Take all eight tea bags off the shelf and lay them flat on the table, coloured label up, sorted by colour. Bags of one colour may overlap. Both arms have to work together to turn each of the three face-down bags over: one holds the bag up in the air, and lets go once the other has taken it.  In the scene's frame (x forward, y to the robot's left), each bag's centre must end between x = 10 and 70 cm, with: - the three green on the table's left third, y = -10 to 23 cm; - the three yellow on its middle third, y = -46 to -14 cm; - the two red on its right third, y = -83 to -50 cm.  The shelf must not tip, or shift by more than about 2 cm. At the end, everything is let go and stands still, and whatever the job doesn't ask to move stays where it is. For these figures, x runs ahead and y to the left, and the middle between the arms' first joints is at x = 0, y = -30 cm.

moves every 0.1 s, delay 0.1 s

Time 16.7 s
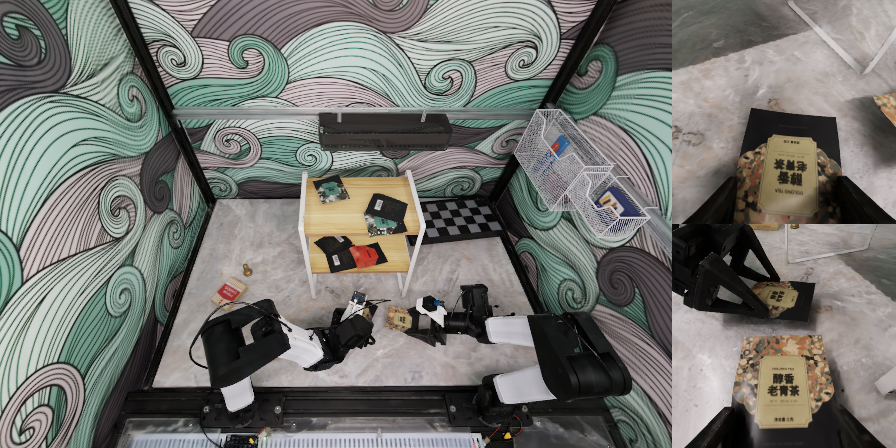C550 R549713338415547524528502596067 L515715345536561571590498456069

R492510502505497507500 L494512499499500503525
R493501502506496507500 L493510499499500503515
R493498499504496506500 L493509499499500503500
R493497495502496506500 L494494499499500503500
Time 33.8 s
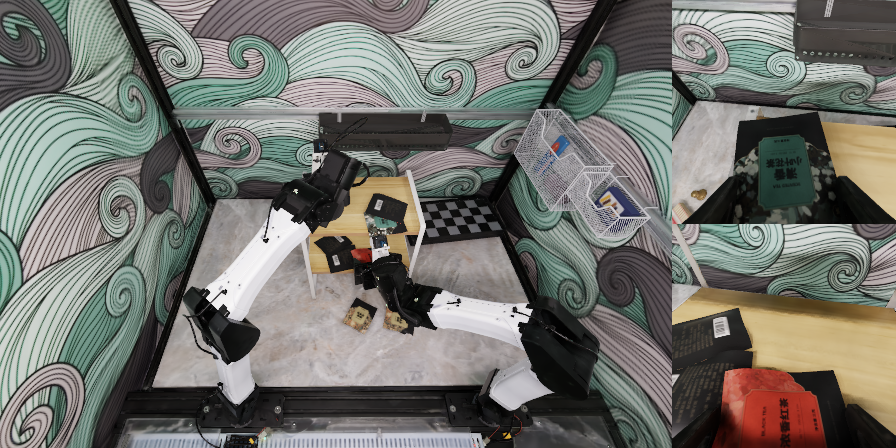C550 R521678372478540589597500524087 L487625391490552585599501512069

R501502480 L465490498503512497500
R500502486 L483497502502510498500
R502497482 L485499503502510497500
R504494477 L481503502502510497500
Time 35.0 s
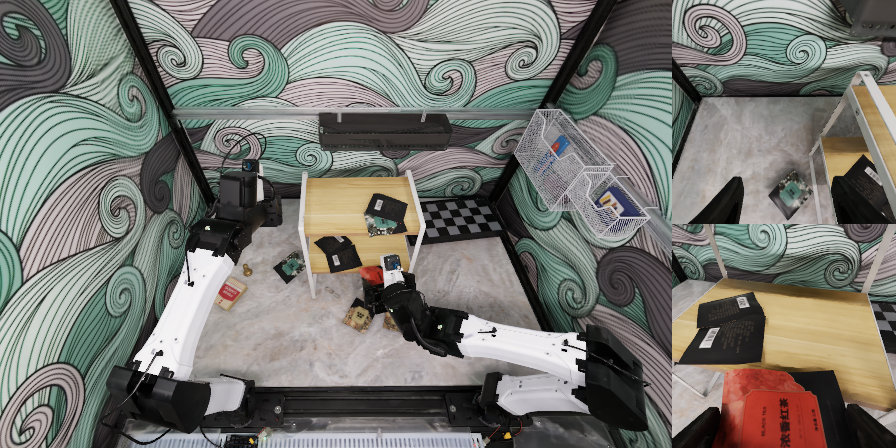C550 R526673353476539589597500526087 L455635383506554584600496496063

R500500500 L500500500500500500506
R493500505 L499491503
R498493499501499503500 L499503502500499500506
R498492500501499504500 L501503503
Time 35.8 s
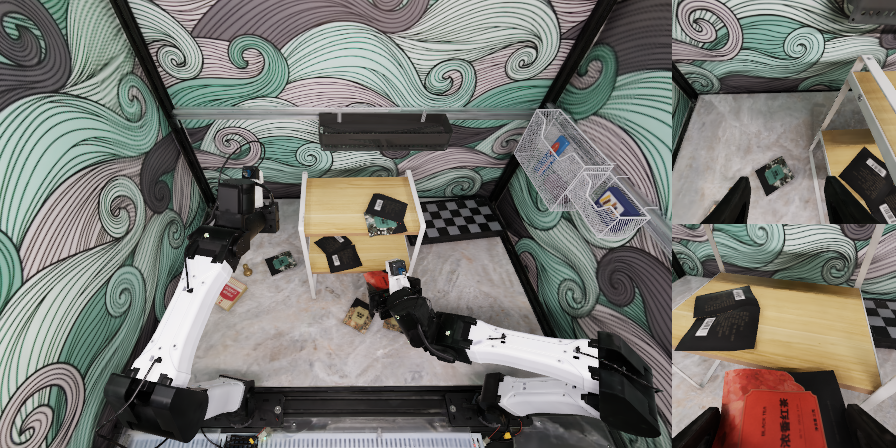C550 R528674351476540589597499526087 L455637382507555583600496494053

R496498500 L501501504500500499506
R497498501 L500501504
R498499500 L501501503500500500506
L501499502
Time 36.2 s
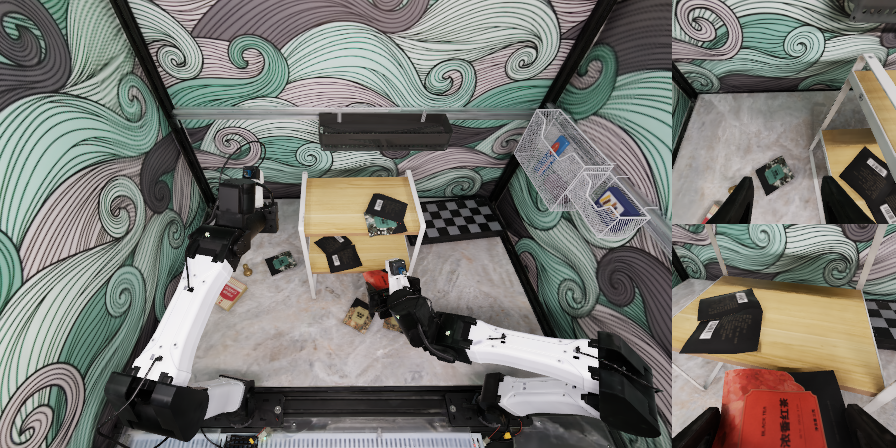C550 R527673352475539589596500527087 L455637382507555583600497494049

L501498501
L500497501
L500498501
L500498501
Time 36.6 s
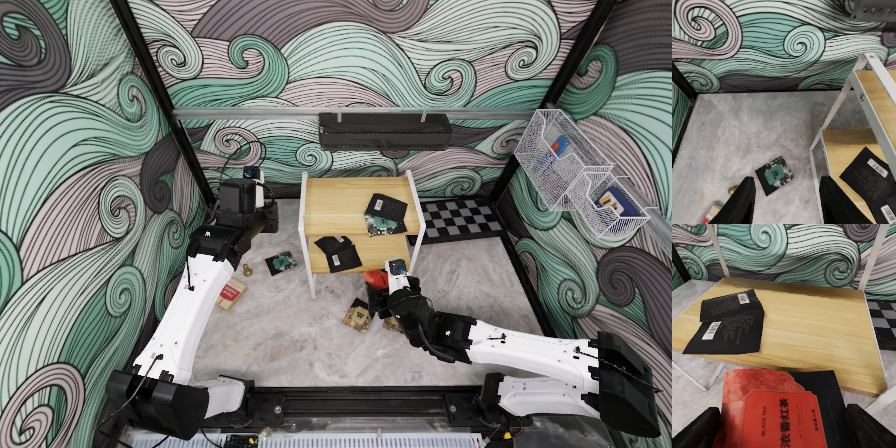C550 R527673352475539589596501527087 L455638383507555583600497494047

hold
R511505491 L499512503499505501537
R522510482 L498525506497510503537
R530512477 L498535507495514504521
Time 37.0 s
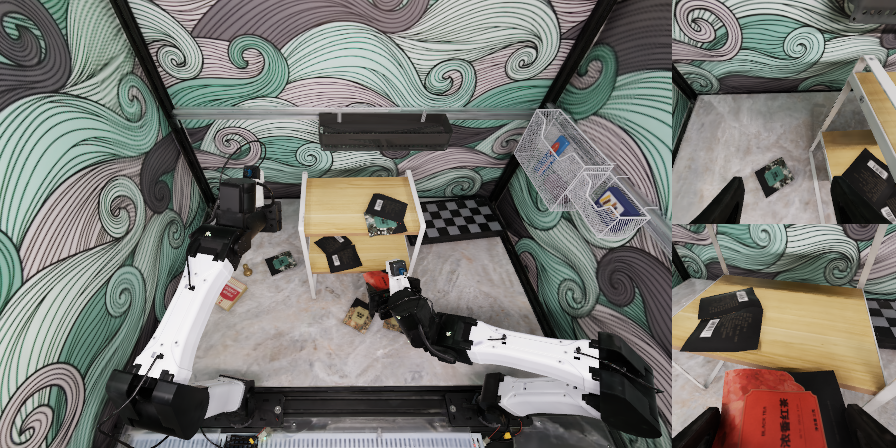C550 R529675351475539589596500527087 L455638383508555583600496493073

R534512482 L499542507493517506500
R538515491499501500500 L503542508493520506500
R540519496 L504540507494521506500
R540521501498500497500 L504540507495521505500
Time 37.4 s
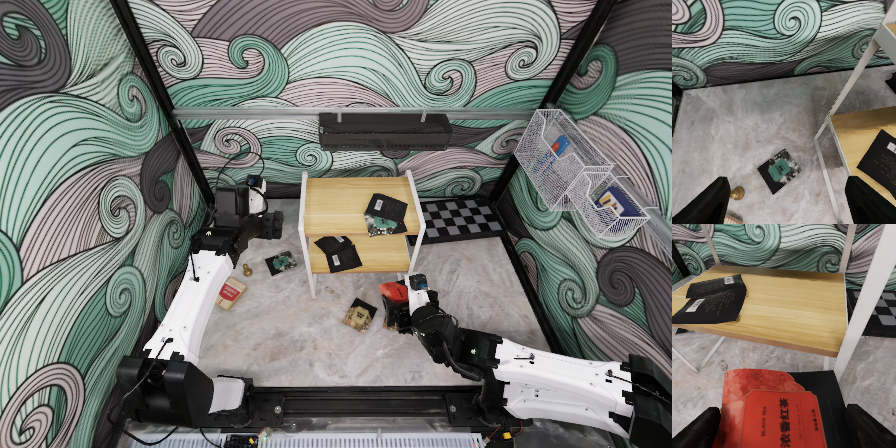C550 R540678345473538589596503528087 L453650386515562577598499482084

R537522503498498497500 L504540506495522505500
R535524504498497496500 L504540505495522505500
R532524505498496497500 L504541505495522505500
R528522507499495498500 L504542504495522504500
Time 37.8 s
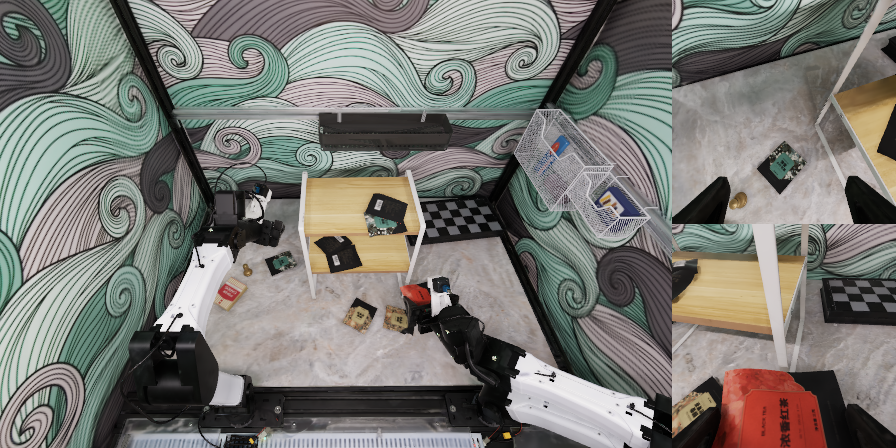C550 R555685347478539589597502523087 L452662389524567570594502466084

R525520508500495498500 L504541503495522504500
R521517514501494499500 L503541502495522503500
R518515519501493500500 L503541501495522503500
R515510523503492501500 L503539500496521502500
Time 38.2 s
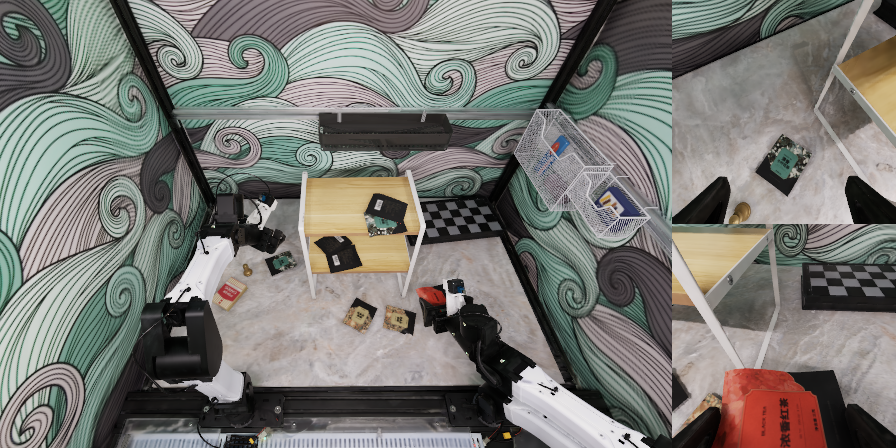C550 R568694351482542589598500520087 L451675392533573560587503450084

R508509529503490501500 L502536500496521502500
R501503535506488502500 L502533501497520502500
R499497540508488503500 L502530501497520501500
R497495542512487505500 L502528501497519501500
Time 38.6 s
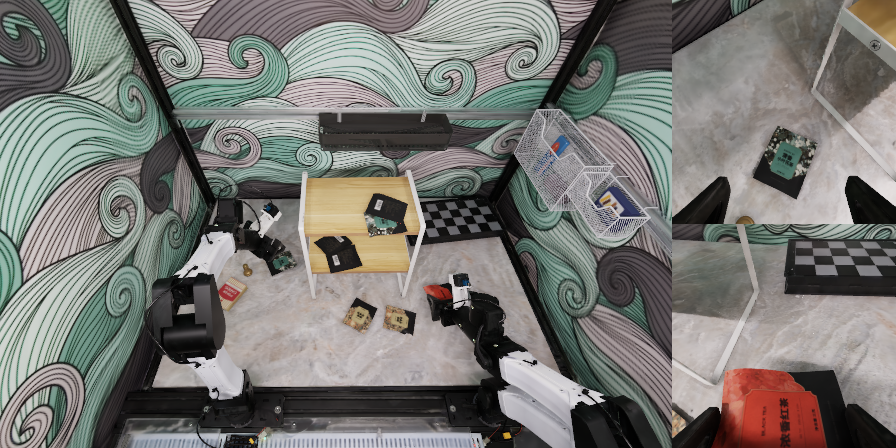C550 R575703357482548586598501520087 L450687393539577551578502438084

R496490546516487506500 L503527499497519501500
R495489545517487506500 L503525497496517500500
R493494534516489504500 L504528496495517500500
R492498524516491502500 L503530496495518500500
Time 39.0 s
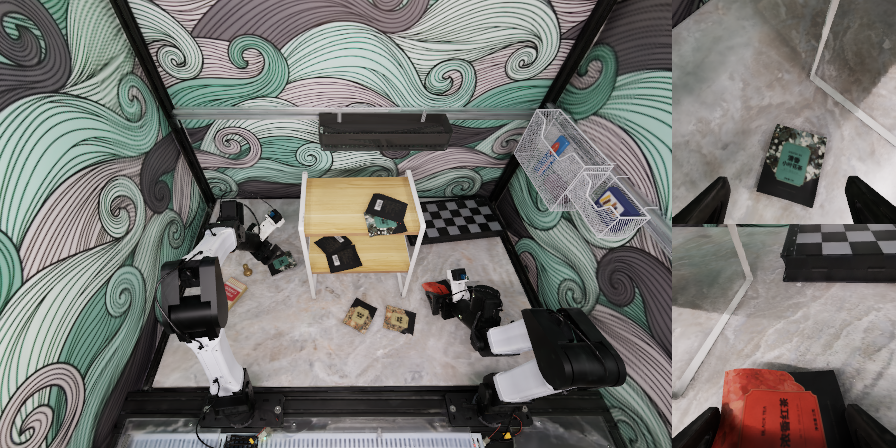C550 R578713366473549583596506527087 L449697396544579542567503426084

R492501515513494501500 L505531496494518500500
R494500512511496501500 L506530494494517500500
R496492511511497501500 L507525493495515499500
R497491509509498501500 L508520492495514499500
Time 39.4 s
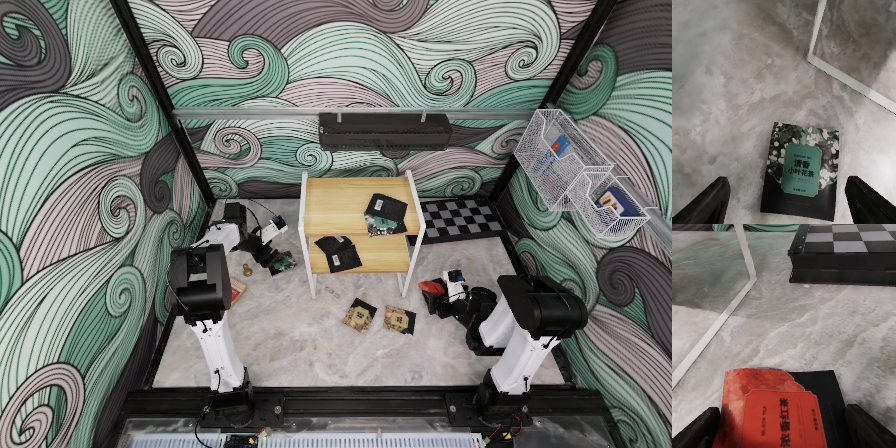C550 R576718370469544584595506532087 L449707398546582533556502417084

R497493507506498500500 L508515491495511498500
R498496505504498500500 L508511491496509498500
R498498503502498500514 L507507489496507497500
R498500502501498501507 L507504489496505496500
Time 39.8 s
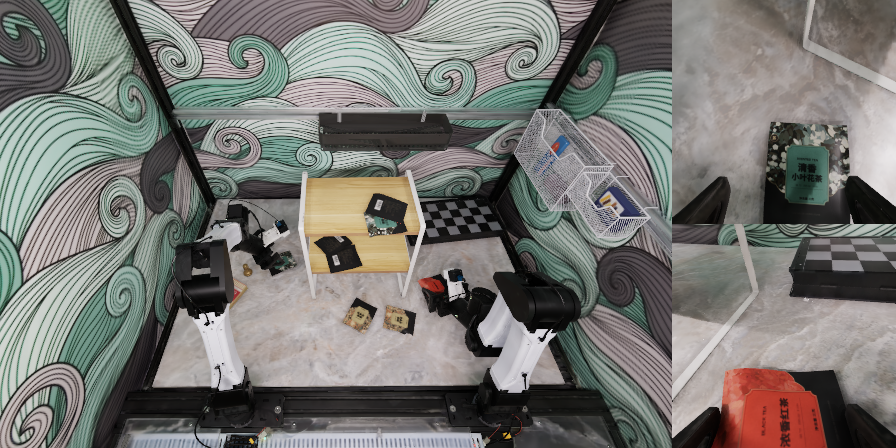C550 R576716371468539586594504533088 L449712399547584529550503413084

R498499502501499501505 L507503490495504496500
R498497502 L507502490495504496500
R499491502 L507502490495503496500
R499487502 L507503489495503496500
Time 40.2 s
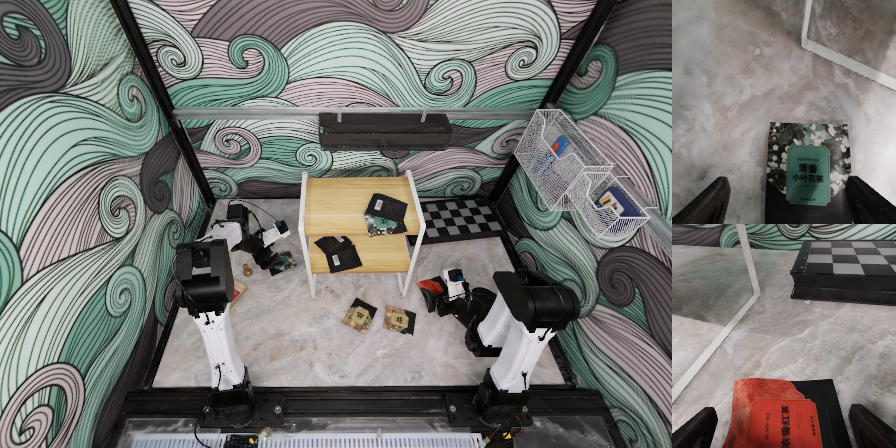C550 R576716371468538587594503534093 L449712399547584529548503412084

R499484502 L506503490496503496500
R499489500 L504502493497502497500
R499496499496499501500 L502501496
R499498498495499501500 L502499498
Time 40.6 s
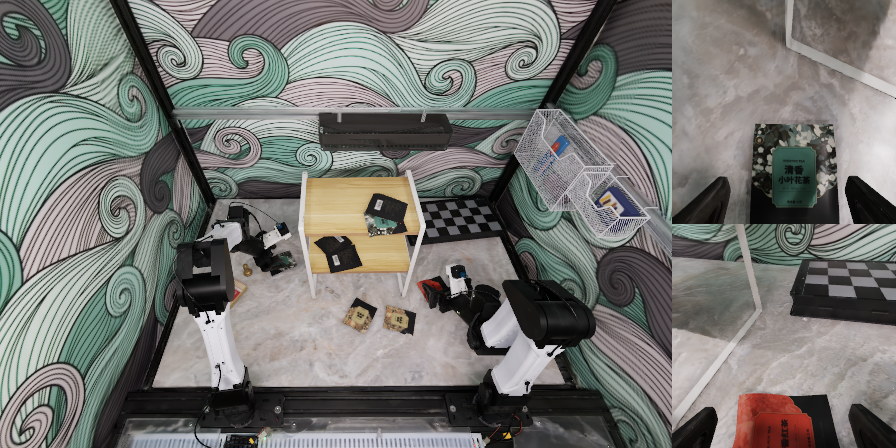C550 R576710372468535588594502534093 L450713396550583524546498411084

R499496499496499501500 L501499500
R499494501
R499496502
R499499502
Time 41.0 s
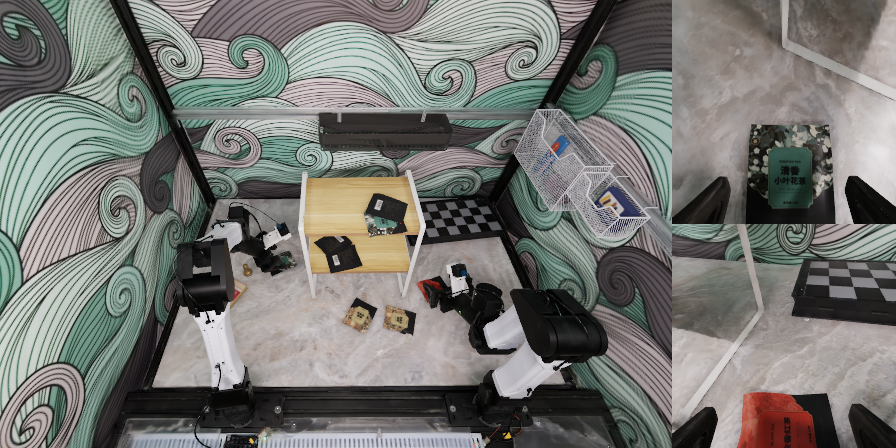C550 R576708371467536587594503534093 L451713396551583523546497411084

hold
R499500502
R499498503
R499497503
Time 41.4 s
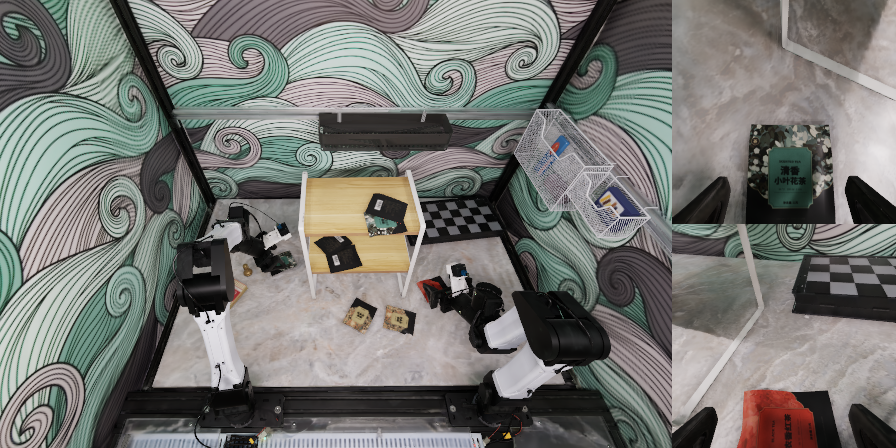C550 R576708371467538587594504534093 L451713396551583523546497411084

R499497503
R500498501
R500499500
hold
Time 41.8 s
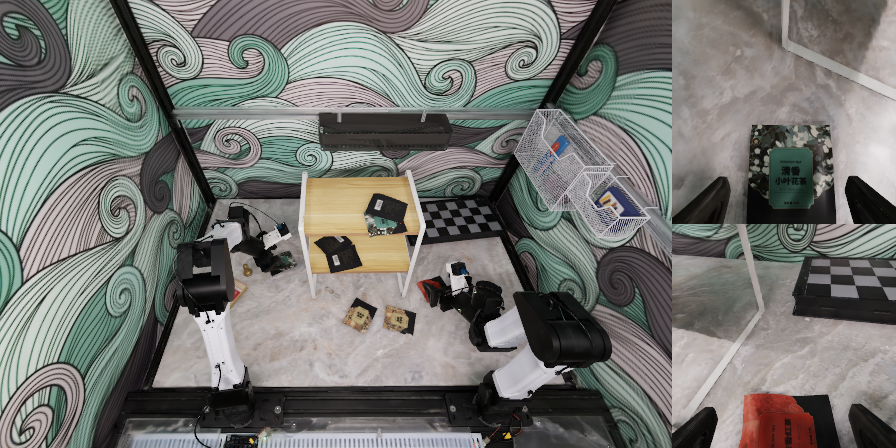C550 R575708371467538586594504534093 L451712396551583524546498411084

hold
hold
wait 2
R494492490 L502507500
R487484479500502500500 L504514500500499501500
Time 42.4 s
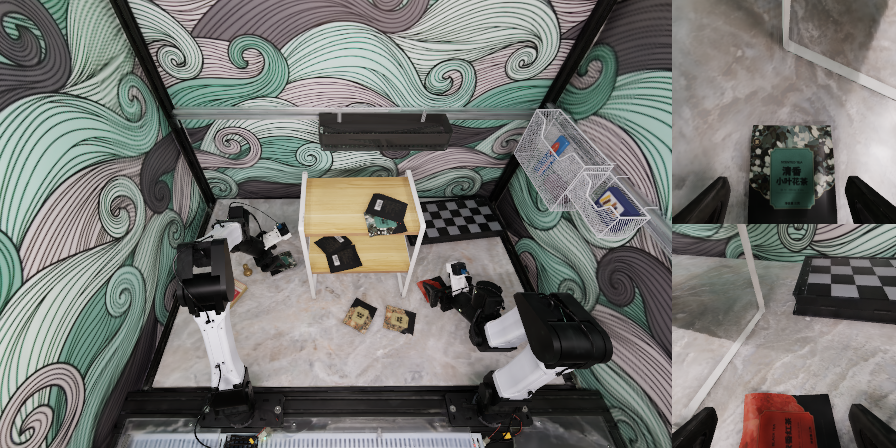C550 R575708371467538586594504535093 L450712396551583524546498411084

R485482473 L505519500
R479491468496503500500 L504520499
R478505467490505499500 L503518500
R478512467488506499500 L501518499
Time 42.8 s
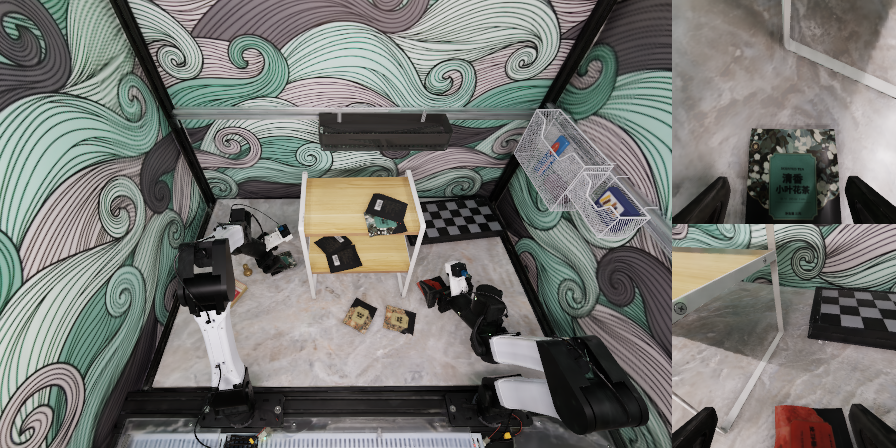C550 R568695365464530588593502537093 L451715397551582526546500411084

R479511471488507498500 L500520497497499501500
R482512476488509497500 L500521496497499501500
R482510481489510497500 L500521497497499501500
R480500488492511497500 L500518496497499501495
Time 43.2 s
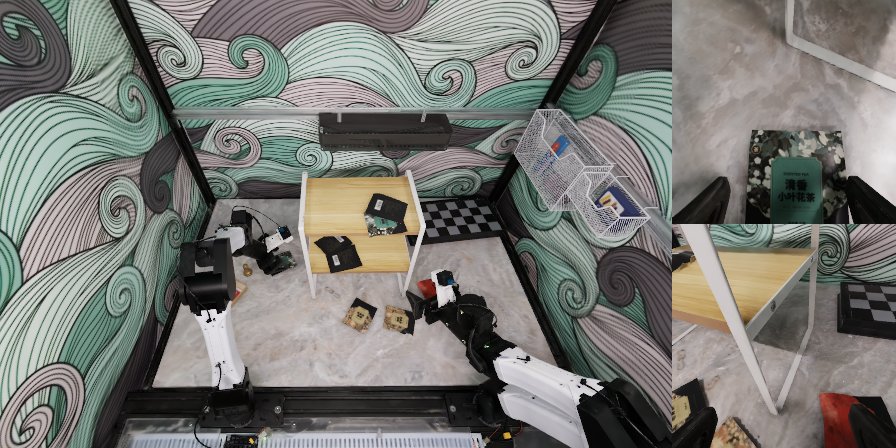C550 R556693356461534585592505540093 L452717397551582527546500411084

R479490493495511498500 L500515497497499501495
R479487495497511498500 L500513496497499501492
R478487497498511498500 L500512496497499501492
R477489498497511498500 L500512496497499501492
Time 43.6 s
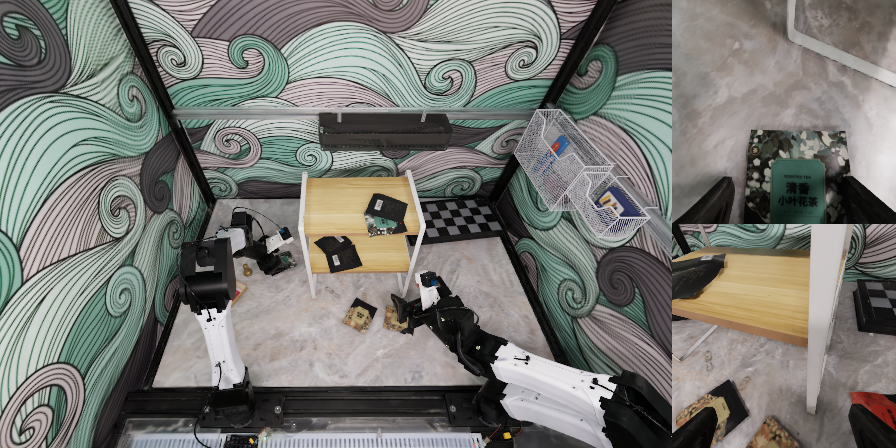C550 R544688352463537585592506538093 L451718397551582527546501411075

R477488499498511498500 L501512496496499501492
R475485500499511498500 L500510496497500501492
R473485501500510498500 L500509497497500501492
R474487501500510498500 L499509497498500502492
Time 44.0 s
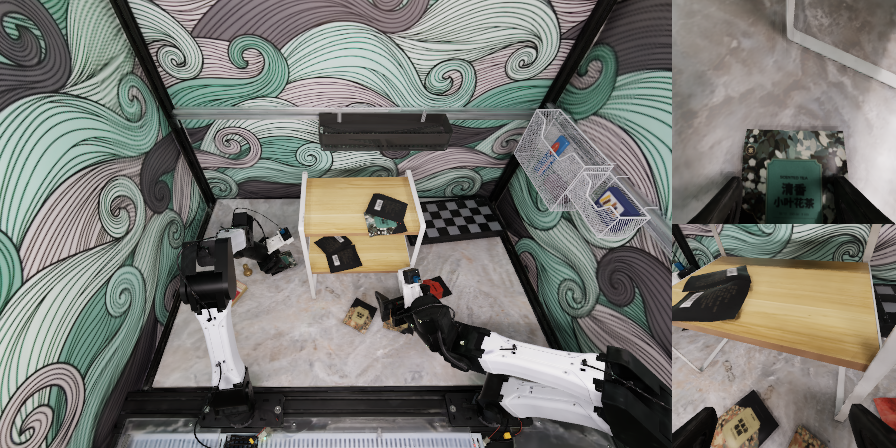C550 R533682351466539585594506535093 L452719397551582527547499412064

R473487502500509498500 L498508497498500502492
R471487503500509497500 L498508497498500502492
R471487503500509497500 L499508495497501502492
R470490508500509497500 L499507494497501501492
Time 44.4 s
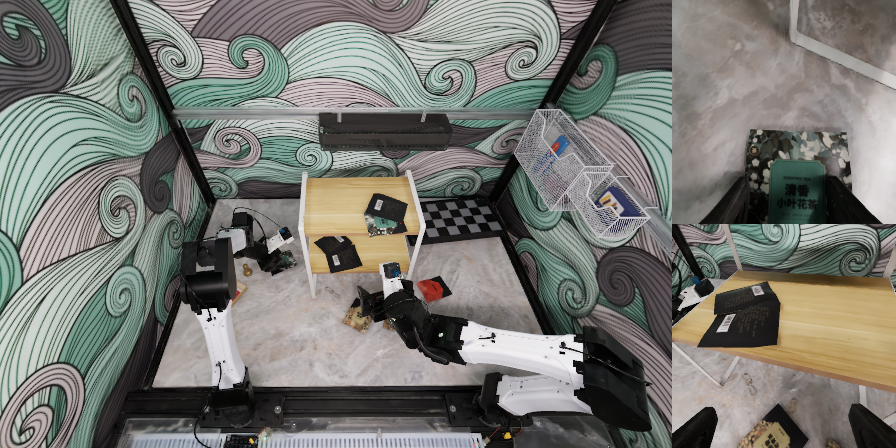C550 R521676351469539587595507531093 L452719398551581528547500412053

R471493512500509496500 L500507493496501501493
R474497515500509496500 L500507492496501501500
R482503518500507496500 L500500492496501501500
R491508520500505496500 L500495492496501501500
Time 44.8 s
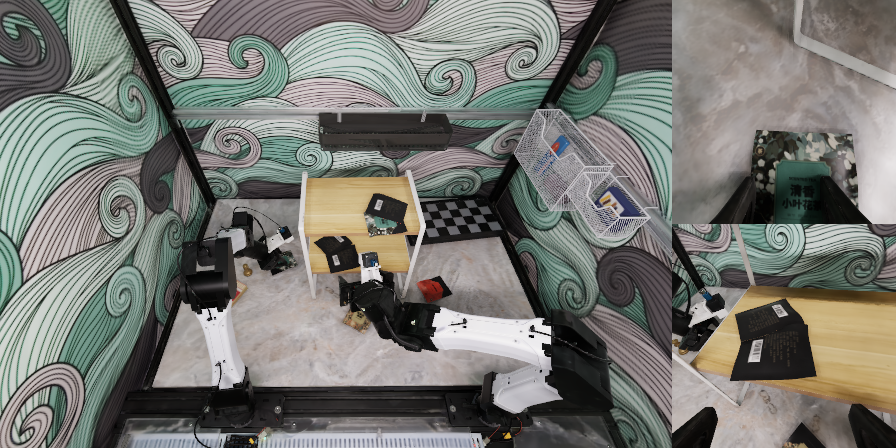C550 R510672355473540588596507526093 L452719399551581529547501412046

R498511520501504496500 L500492492496501501500
R499510517501503497500 L497487491497501501500
R497506513 L495484491
R494503509 L494481492
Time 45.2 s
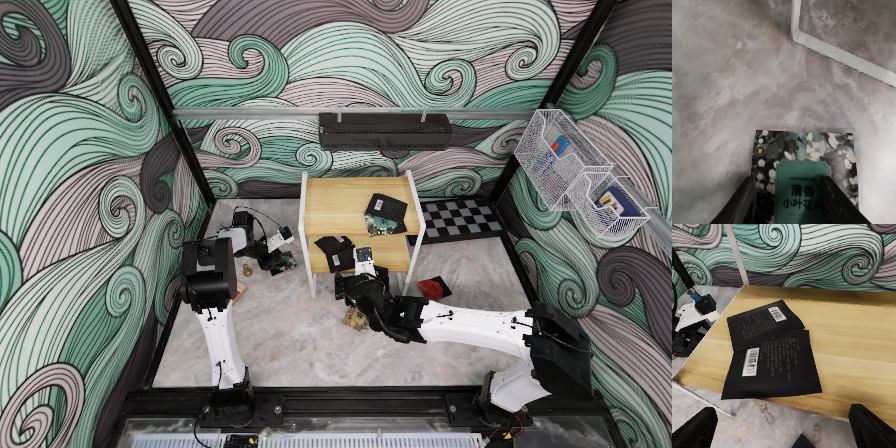C550 R508674360477541588597505523093 L452719398550582527547500412046

R494501508 L494479492
R495502508 L495477493
R495503508 L494474494
R495503508 L492472495
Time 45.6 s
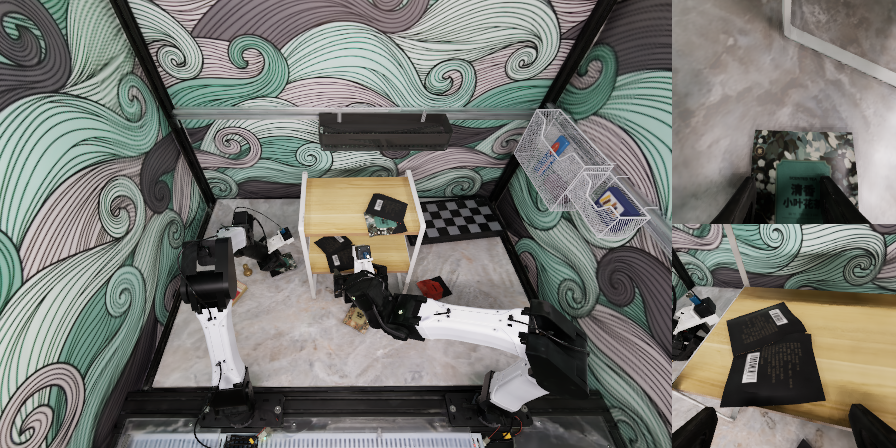C550 R508674361477541588597505523093 L452719396550583524546498411046

R495503507 L492471496
R496502505 L493471499
R497502504 L495471502504499500500
R497502504 L496471504505499500500
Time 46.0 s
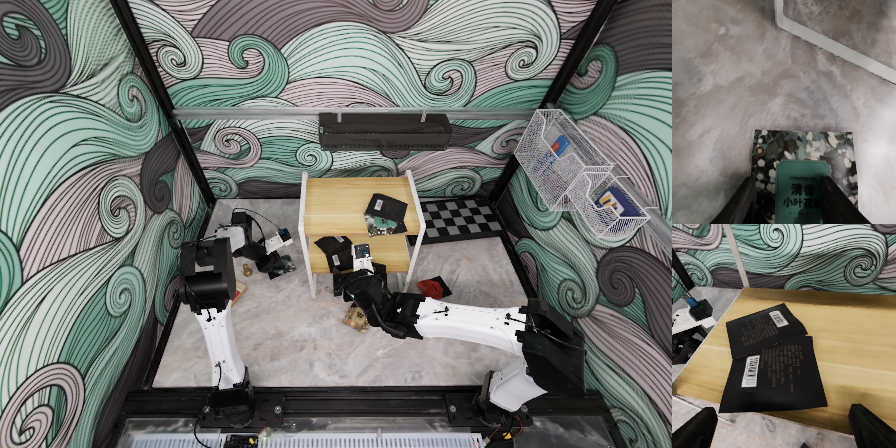C550 R507674362477541588597505523093 L451718394550584521546495411045

R497502504 L496471504505499499500
R498502503 L496471505505499499500
R500501502 L496471505505500499500
R501499502 L497473507506500499500
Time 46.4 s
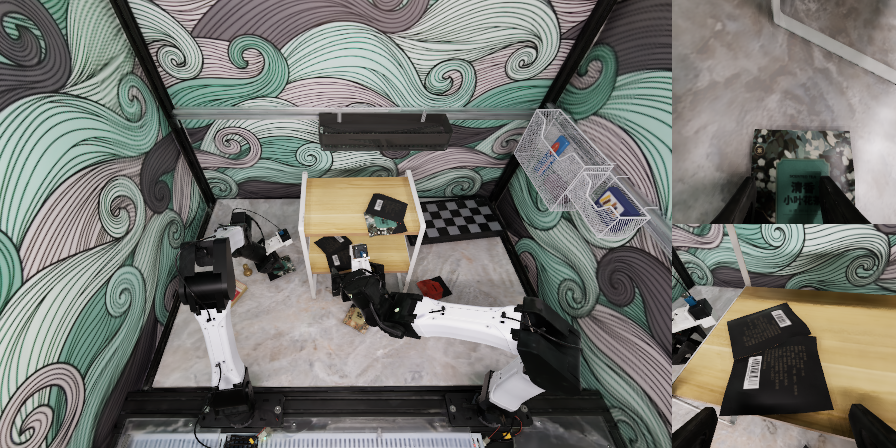C550 R506675363476541588597505524093 L450718393549585520546494412045

R501499501 L498477509507500499500
L501486506505501499500
L502496502
L503501501
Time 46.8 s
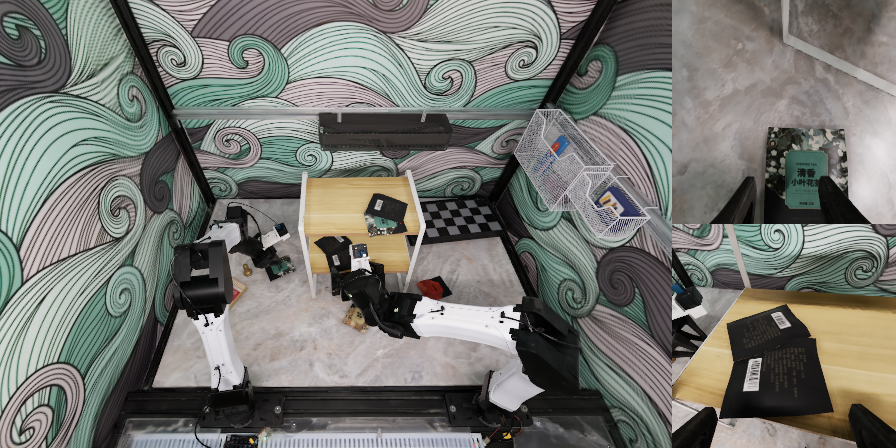C550 R506675363477540589597504523093 L449711395549584524547498412045

L503501501
L502501501
L502502501
L501502501
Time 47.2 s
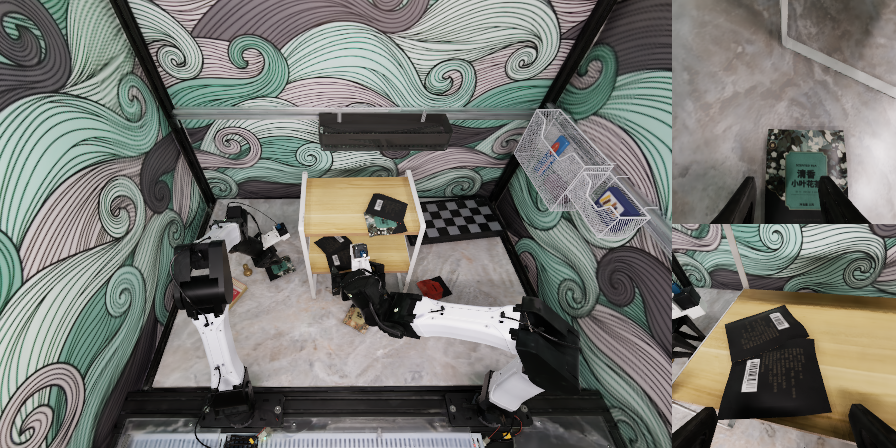C550 R507675363478540589597504523093 L449711395549583525546499411045

L501502500
L500503500
L500503500
L500503500
L500503500
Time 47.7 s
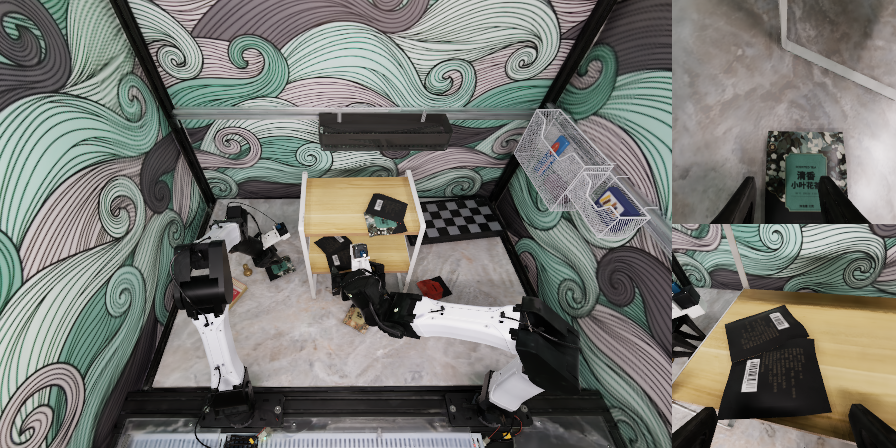C550 R507675363478540589597504523093 L450711395550583525546499411045

L500503500
L500503499
R499506501 L503506495500502501540
R499512502 L507508490500505503540
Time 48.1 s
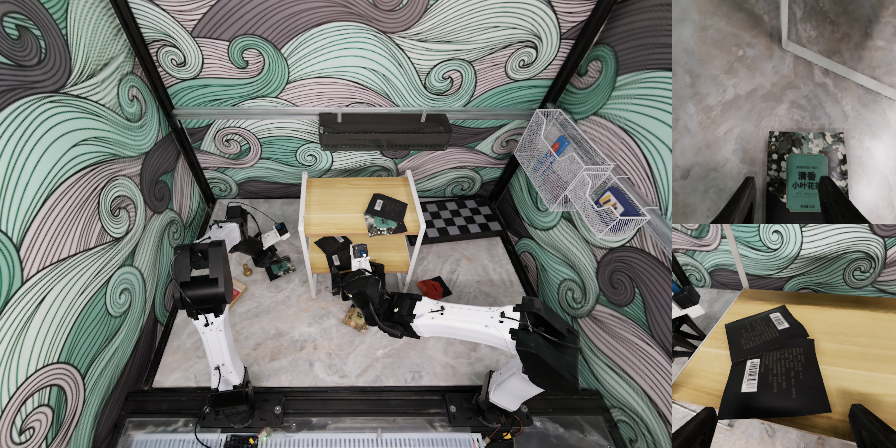C550 R507675363478540589597504523093 L450711395550583525546499411054

R497512505 L509512487500507503525
R498510508 L508515485500507504500
R498507511 L506516489500505503500
R498503513 L503516492500503503500
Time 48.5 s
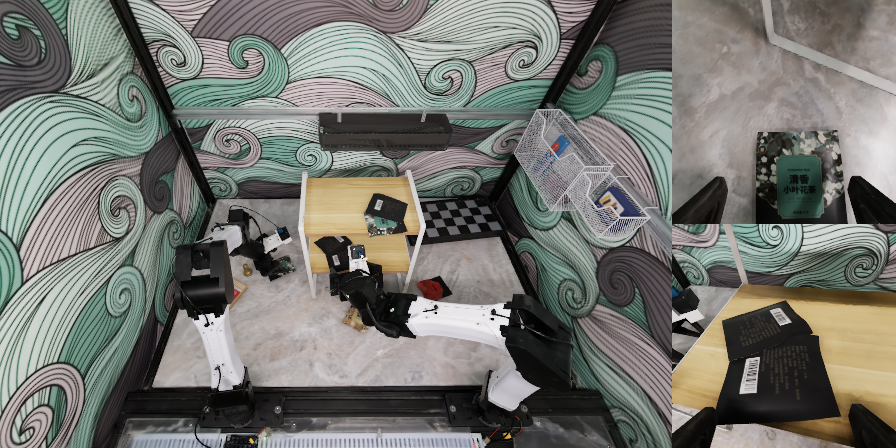C550 R506678365479540589598504522093 L451714393550583523542500409088

R495500513 L500516496500502503500
R493499513 L500518496
R493501512 L500521495498501503500
R493503511 L500523493498500502500
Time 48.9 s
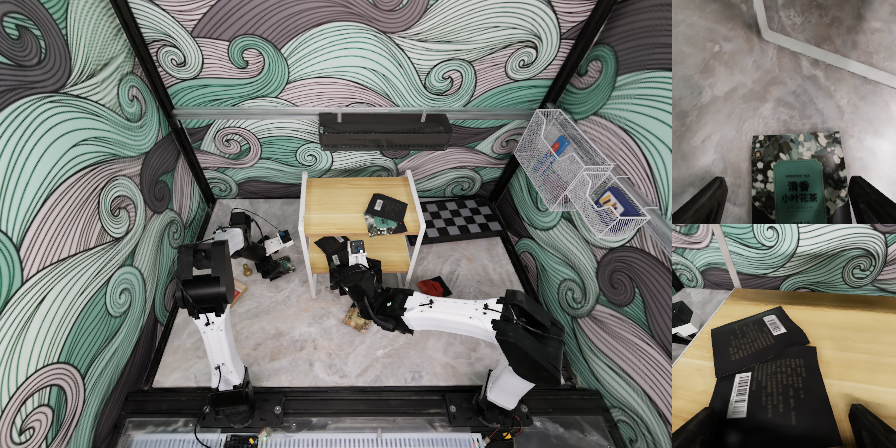C550 R506678369480540589598504520093 L451716393550583524540502408088

R495505508499497499500 L500518494498500502495
R496507506498497498500 L500513494498500502495
R497508503497498499500 L500509495498500502492
R498510501497498500500 L500508495498500502492
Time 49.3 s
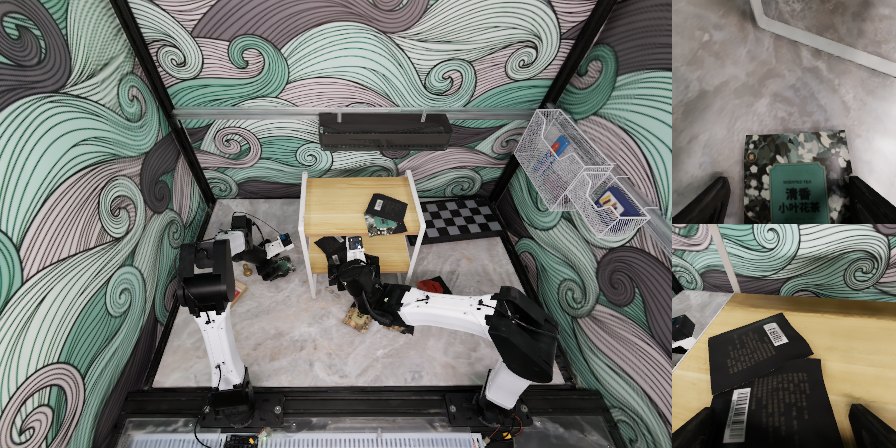C550 R505678372480539590598504520093 L451719393550583524540502408082

R498510499497498500500 L500508494497500502492
R499509499497498499500 L500508493497500502492
R495509498497498499500 L500507493497500502492
R492508497497498499500 L500507494497500502492
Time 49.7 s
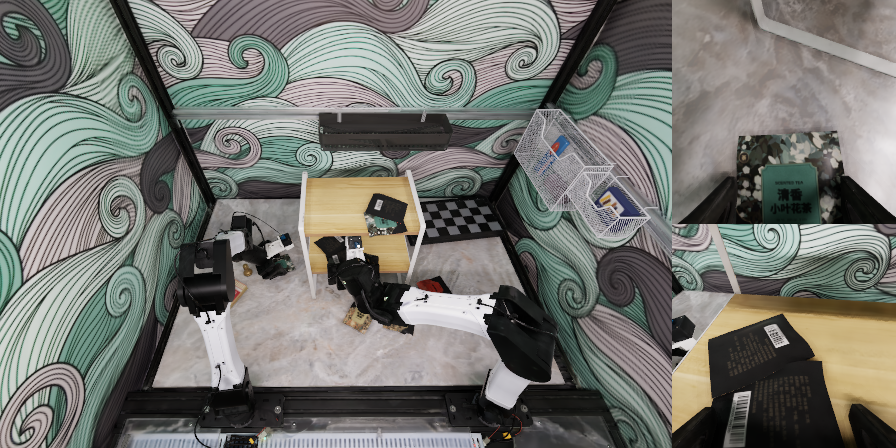C550 R504678373480539590598504520093 L452719393551583524540502408071

R488508496497498499500 L499507495498500503492
R488508495497498499500 L499506495498500503492
R490508494497499499500 L499505496498500503495
R492509493497498499500 L499504496498500502495
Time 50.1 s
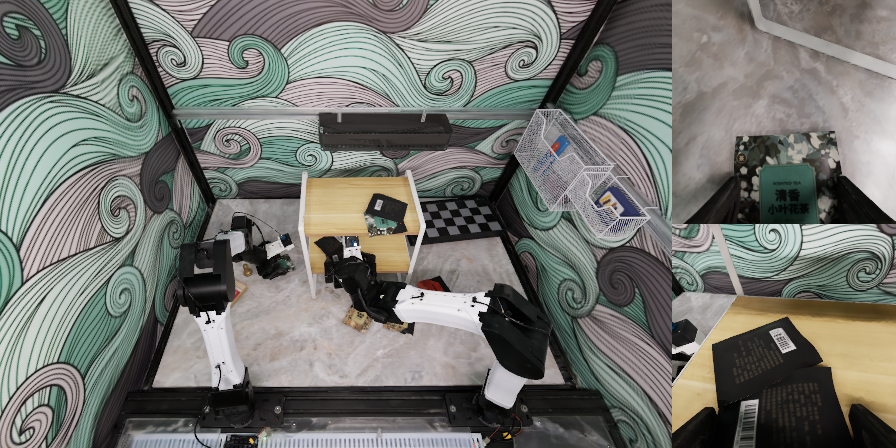C550 R502678374480539590598504520093 L452719392551583524540502408067

R495508493497499499500 L499497496498500502506
R498508494497499498500 L499490496498500502500
R498509494497499498500 L498481495498500502500
R499509494498499498500 L496474496
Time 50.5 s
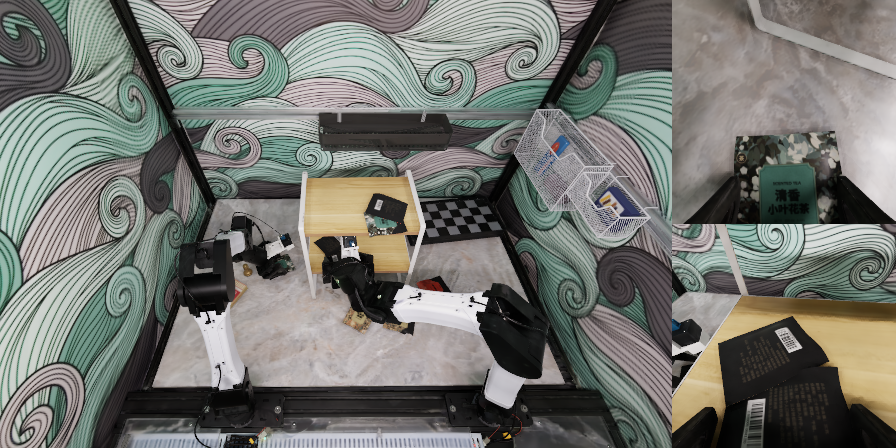C550 R501678373480540589598505520093 L452719392551583523540501408067

R499509494498499498500 L495469496
R499509495498499498500 L496470499
R500511496498498496500 L497472503503500501500
R501514497499497493500 L497474507505500500500
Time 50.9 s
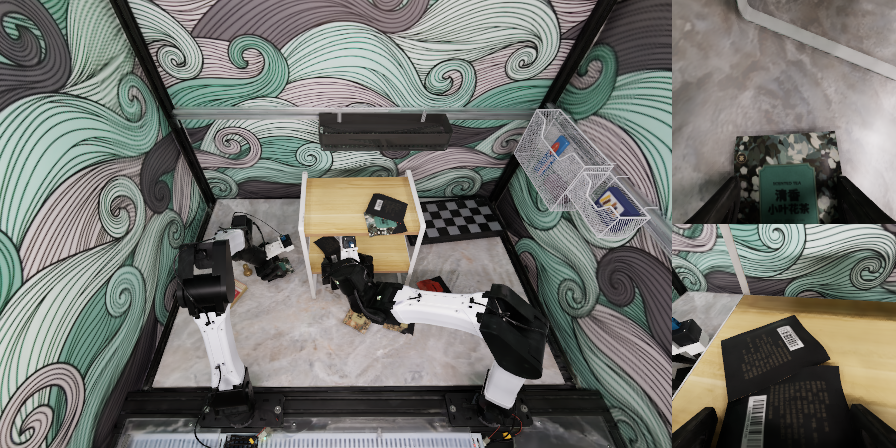C550 R500678373479540589598505520093 L451718389549585518540496408067

R501513497499496491500 L497475509506500500500
R500513497500495490500 L498474510506500500500
R501512497499496492500 L498474510507500500500
R501511498499497494500 L499477509506500499500
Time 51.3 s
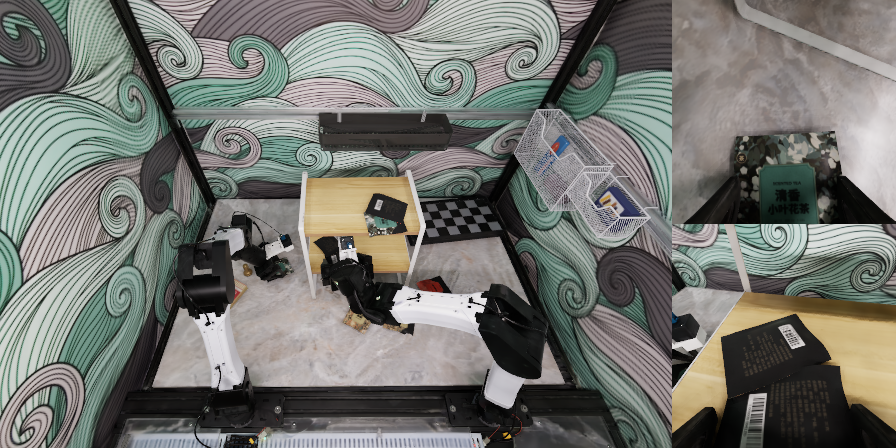C550 R500679372480540589598500522093 L451717389548586518540497408067

R501510498499497496500 L499485505504500499500
R501510498498498496500 L501495502
R501511498498498497495 L502501499
R501510498498498497495 L502502499
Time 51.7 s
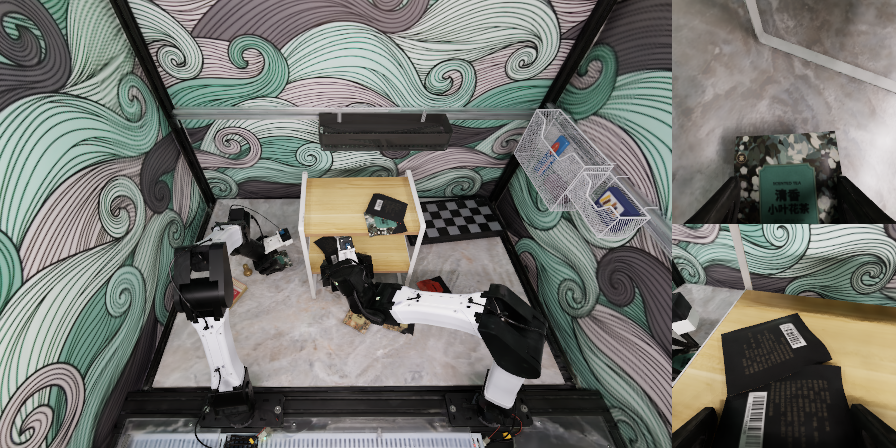C550 R500679372480540589597498523092 L451711391548585522539502408067

R502510498498498498492 L502502499
R502509498498499497492 L502502500
R502508499499499498492 L502502500
R501506499499499499495 L501502500
